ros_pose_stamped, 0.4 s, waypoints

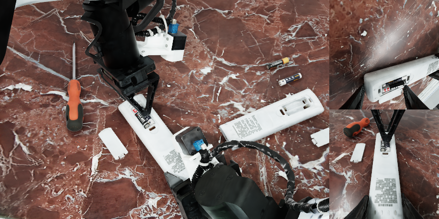R 168 19 19, 58 60 -55, 71 -70 -2, 49. L 272 121 33, -31 -27 -91, -63 -66 41, 58. Camera -107 -4 700, 49 10 -87, 19 -98 0
right_pose: {position: {x: 0.1684, y: 0.0193, z: 0.0194}, orientation: {x: -0.814, y: -0.334, z: -0.435, w: 0.192}}
right_gripper: {position: 0.0493}
left_pose: {position: {x: 0.2721, y: 0.1214, z: 0.0330}, orientation: {x: 0.907, y: -0.365, z: -0.094, w: 0.186}}
left_gripper: {position: 0.0576}

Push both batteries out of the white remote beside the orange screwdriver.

right_pose: {position: {x: 0.1684, y: 0.0194, z: 0.0194}, orientation: {x: -0.814, y: -0.335, z: -0.435, w: 0.192}}
right_gripper: {position: 0.0073}
left_pose: {position: {x: 0.2680, y: 0.1198, z: 0.0350}, orientation: {x: 0.906, y: -0.363, z: -0.101, w: 0.193}}
left_gripper: {position: 0.0804}
